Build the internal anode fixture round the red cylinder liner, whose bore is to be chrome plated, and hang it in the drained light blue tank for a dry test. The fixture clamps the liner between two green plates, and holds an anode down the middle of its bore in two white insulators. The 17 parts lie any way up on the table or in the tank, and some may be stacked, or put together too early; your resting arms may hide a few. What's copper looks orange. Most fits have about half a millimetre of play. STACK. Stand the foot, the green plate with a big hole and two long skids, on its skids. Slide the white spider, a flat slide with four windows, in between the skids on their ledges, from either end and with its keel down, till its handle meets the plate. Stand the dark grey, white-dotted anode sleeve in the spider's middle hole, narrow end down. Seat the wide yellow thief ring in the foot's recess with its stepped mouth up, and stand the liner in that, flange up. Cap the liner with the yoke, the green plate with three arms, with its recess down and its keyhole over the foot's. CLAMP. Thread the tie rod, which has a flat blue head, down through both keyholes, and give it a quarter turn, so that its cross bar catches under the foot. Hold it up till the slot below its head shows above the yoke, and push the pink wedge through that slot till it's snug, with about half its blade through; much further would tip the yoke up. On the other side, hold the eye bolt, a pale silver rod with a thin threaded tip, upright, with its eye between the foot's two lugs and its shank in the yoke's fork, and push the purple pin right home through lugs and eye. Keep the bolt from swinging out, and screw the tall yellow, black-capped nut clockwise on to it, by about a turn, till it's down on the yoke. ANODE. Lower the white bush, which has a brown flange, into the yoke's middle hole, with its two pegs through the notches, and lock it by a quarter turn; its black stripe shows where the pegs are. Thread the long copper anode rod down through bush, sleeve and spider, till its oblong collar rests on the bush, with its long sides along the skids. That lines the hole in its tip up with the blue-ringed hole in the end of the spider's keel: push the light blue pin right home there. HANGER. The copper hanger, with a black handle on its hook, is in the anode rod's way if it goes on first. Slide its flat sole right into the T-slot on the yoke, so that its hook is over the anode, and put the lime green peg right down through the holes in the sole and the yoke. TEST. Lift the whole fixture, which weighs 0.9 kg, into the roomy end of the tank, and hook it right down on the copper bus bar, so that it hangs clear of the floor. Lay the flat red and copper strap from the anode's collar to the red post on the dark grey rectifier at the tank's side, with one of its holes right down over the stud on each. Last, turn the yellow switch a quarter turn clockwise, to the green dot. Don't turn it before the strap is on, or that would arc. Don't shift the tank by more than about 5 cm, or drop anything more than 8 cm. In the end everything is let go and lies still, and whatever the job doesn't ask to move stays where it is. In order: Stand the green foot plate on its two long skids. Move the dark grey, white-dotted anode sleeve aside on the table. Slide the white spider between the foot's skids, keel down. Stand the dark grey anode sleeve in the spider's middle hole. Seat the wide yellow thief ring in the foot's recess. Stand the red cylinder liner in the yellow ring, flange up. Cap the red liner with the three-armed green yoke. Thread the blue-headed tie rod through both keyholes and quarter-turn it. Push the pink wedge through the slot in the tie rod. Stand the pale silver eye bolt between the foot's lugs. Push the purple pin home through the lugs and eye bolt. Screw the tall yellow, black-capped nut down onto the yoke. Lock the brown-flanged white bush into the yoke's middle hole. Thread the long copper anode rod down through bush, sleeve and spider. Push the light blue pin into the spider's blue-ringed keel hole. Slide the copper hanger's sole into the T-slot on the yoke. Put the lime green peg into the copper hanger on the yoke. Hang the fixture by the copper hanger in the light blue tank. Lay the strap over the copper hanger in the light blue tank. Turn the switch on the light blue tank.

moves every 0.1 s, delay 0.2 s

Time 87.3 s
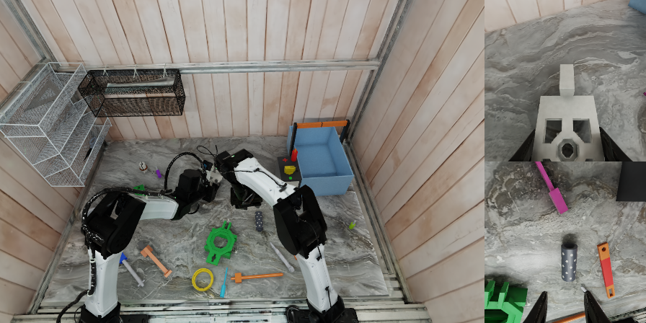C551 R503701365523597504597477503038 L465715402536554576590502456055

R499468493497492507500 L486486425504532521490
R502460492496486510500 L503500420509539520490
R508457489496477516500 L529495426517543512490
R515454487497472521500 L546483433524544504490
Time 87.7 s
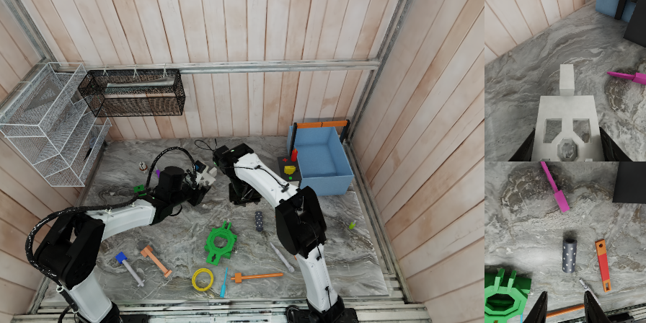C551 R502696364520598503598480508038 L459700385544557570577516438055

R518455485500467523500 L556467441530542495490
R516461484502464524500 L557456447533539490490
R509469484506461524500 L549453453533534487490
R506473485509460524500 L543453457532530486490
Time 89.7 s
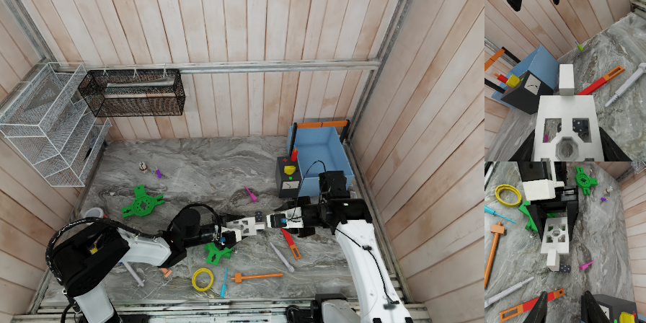C551 R520672339429564529488449585038 L498695344592522531512560421055

R490503504510496505500 L501495502
R490504503509497505500 L500498500
R489504503507497505500
R490505502506497505500
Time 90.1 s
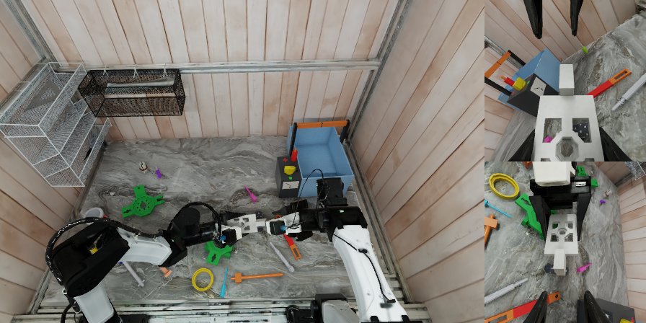C551 R519678340428562531486443581038 L499693345593520532514562423055

R490505503506498505500
R490507502505499505500
R491501502505499505500
R493493503505499505500
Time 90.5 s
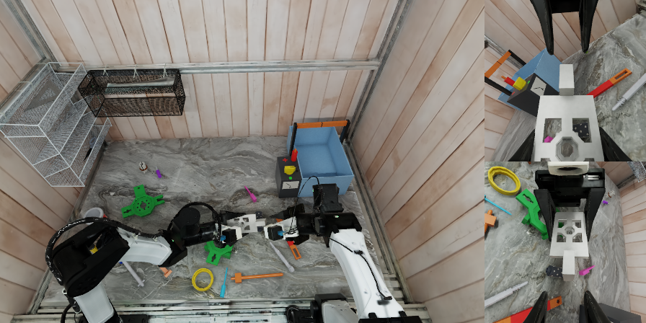C551 R518684340427561531485441579038 L499693346593520533514562423055

R495488504505500504500
R495488502504499504500
R495488501504499504500
R495489501504499504500
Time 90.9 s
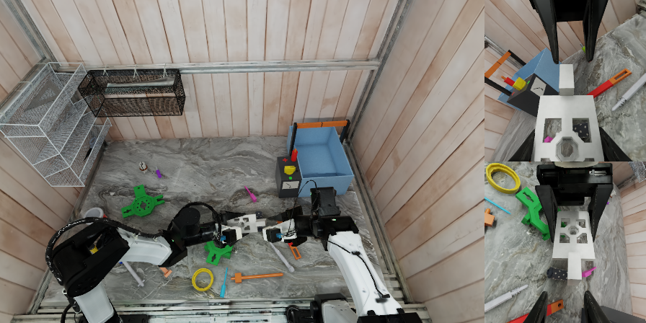C551 R517686340427560532485440579038 L499693345593520532514562423055

R496490500503499504500
R496493499502499503500
R497496499
R498498499
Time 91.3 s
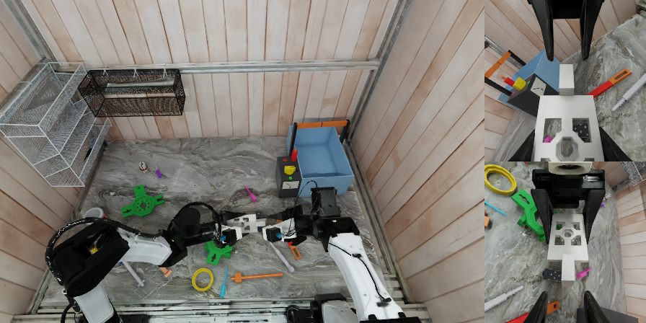C551 R516684341426558534486438577038 L499693345593519533514562423055

hold
hold
hold
R496505503
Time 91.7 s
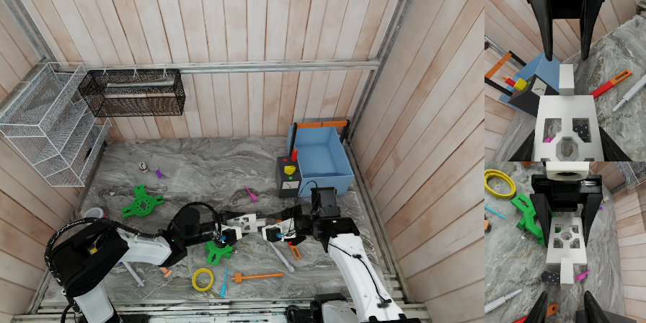C551 R516683340425557533487437577038 L499693345593519533514562423055

R491509507499500501500
R487514509
R486517511
R488515512
R491512513501504498500
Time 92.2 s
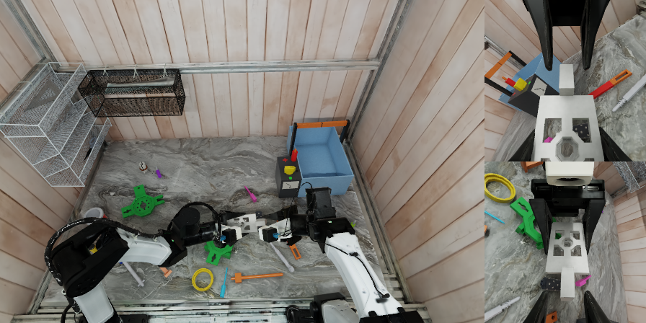C551 R512685341423555531486438577038 L499693345593519533514562423055

R497508513502505498500
R501507511502504498500
R504506509501504497500
R504506507500504497500
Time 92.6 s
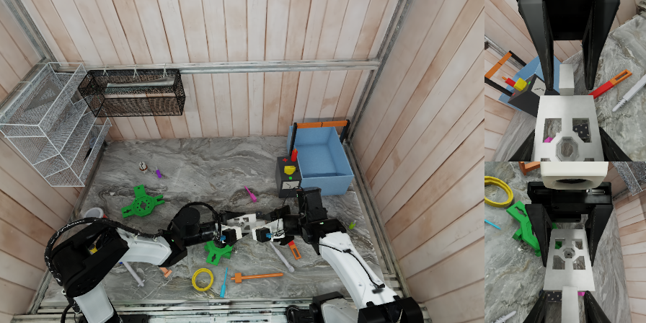C551 R508687342422554530486437577038 L499693345593519533514562423055

R505506506500503497500
R504506506500503497500
R504506504500502497500
R503504503
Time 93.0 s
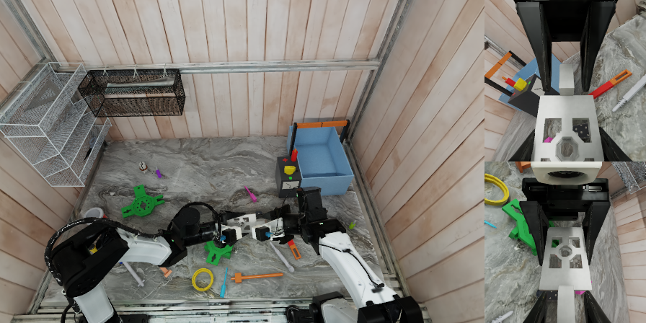C551 R508687343422554532487437577038 L499693345593519533514562423055

R502502502
hold
hold
hold
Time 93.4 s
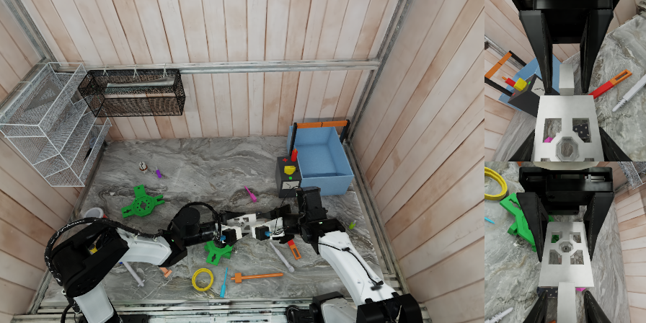C551 R509688344424556533487437577038 L499693345593519533514562423055

hold
R500500499500500500463
R500500499500500500463
R500499499500500500486
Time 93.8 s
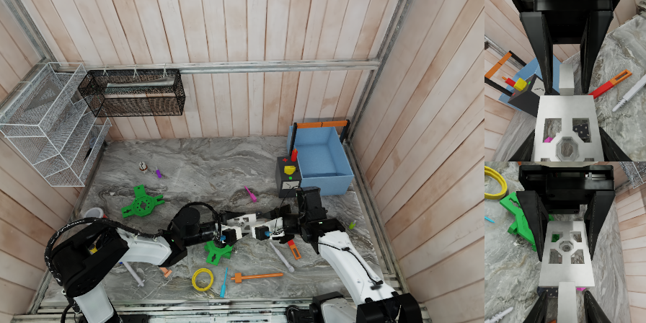C551 R509689344424556533487437577026 L499693345593519533514562423055

R500500499500500500488
R500500499500500500488
R500500499500500500488
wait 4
L500501500500500500515
L500500500500500500515
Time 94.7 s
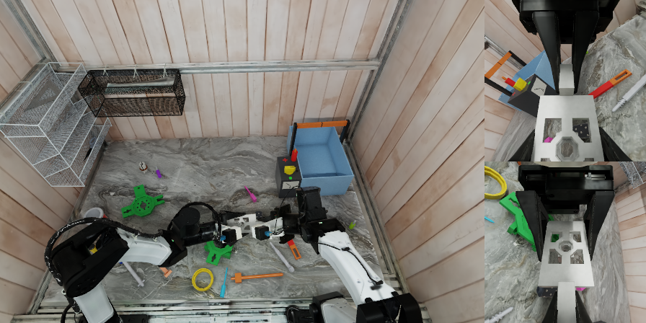C551 R509689344424556533487437577014 L499693345593519532514562423055

L500500500500500500513
R499498500
R499497501
R499497501
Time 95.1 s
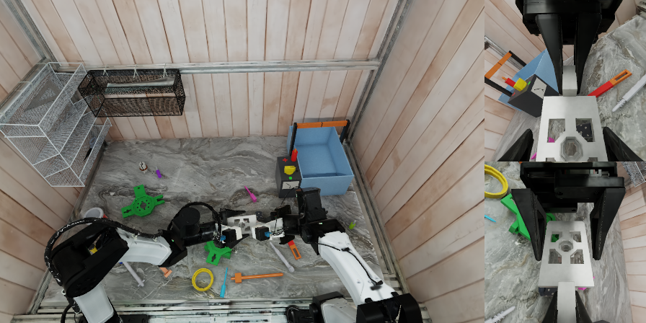C551 R509689344425557533487438577014 L499693345593519532514562423068

R499497501
R499497501
R499497501
R499497501
R499497501 L487498496
R499497501 L474495492
R499497501 L471491491
R499497501 L475487494
R499497501 L487493497
R499497501 L493504496499502502500
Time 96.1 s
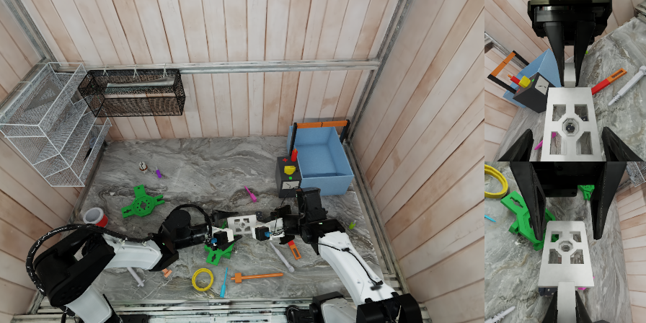C551 R509689344425557533487438577014 L493689343593518534516562423068

R499498501 L497511497498502504500
R500498500 L497513498498502504500
L498511499498502503500
L498509499499502503500
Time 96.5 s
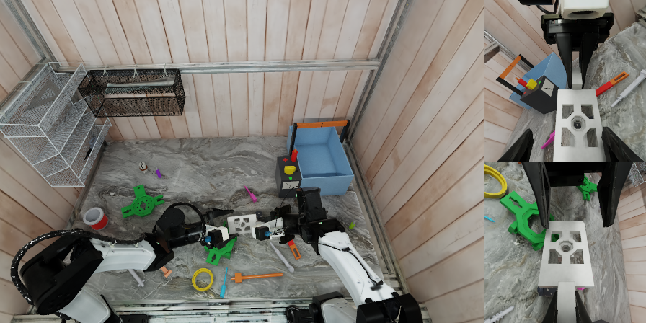C551 R509689344425557533487438577014 L491686342593516533516563424068

L498508499
L499507499
L500505500
L500504500
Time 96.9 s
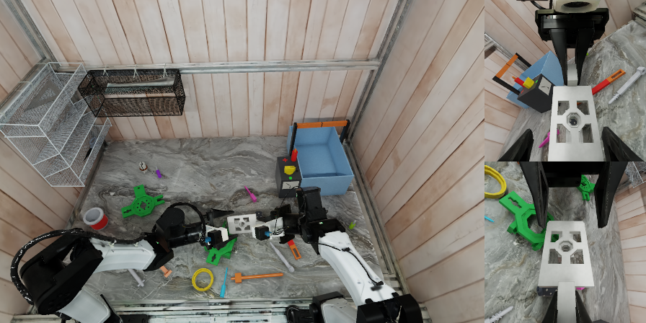C551 R509689344425556534487437577014 L490688342593518532514562423068

L500503500
L500503501
L500503501
L500502501
hold
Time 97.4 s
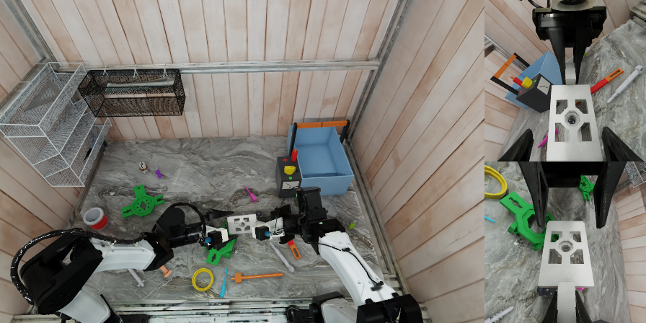C551 R509689344425557533487437577014 L490688342593519531513562423068

hold
hold
L498496500500499499492
L495492500500499499492
L493488500500499499495
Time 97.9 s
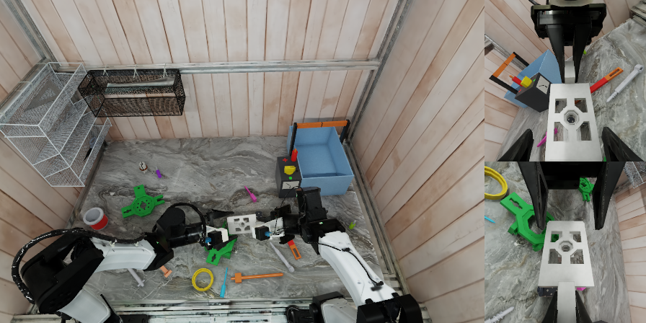C551 R509689344424556533487438577014 L490689342593519531513562423067

L493482500
L493476499
L493475498
L492472499
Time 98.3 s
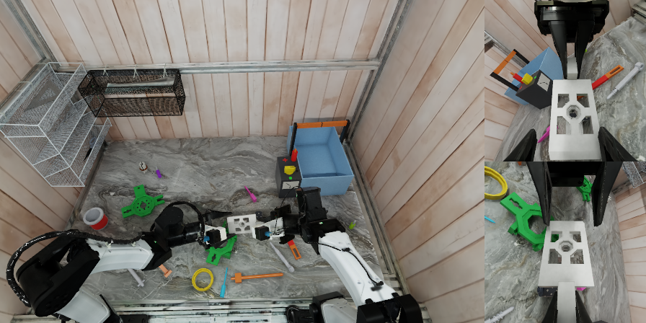C551 R509689344424556533487438577014 L488688343592520532514561422061

L491469499
L487459496
L484451495502501499500
L480449490500502501500
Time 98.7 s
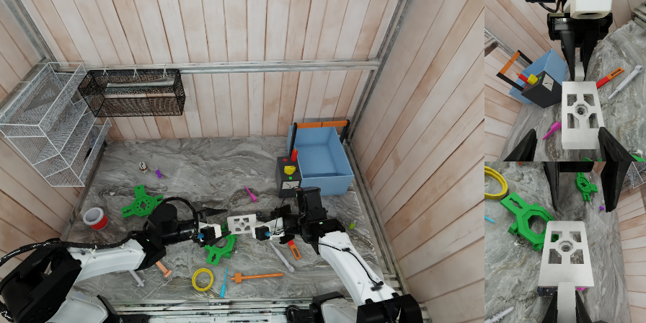C551 R509689344424556533487437577014 L485683342592521533514561422061

L477453486497503504500
L479471481491505509500
L481487478486506513500
L486507475480508518500
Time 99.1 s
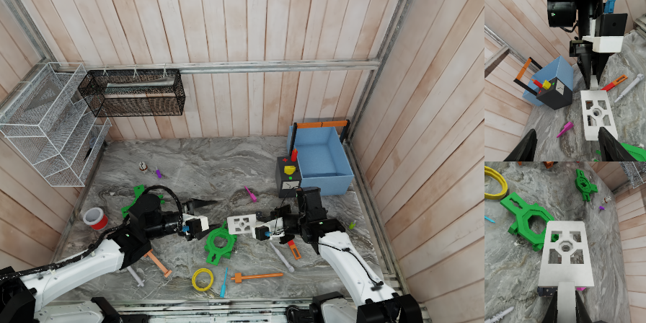C551 R509689344424556533487437577014 L478667341592520533514562423061

L487519473476509521500
L487523469474510522500
L487526467472511522500
L485524462470511522500
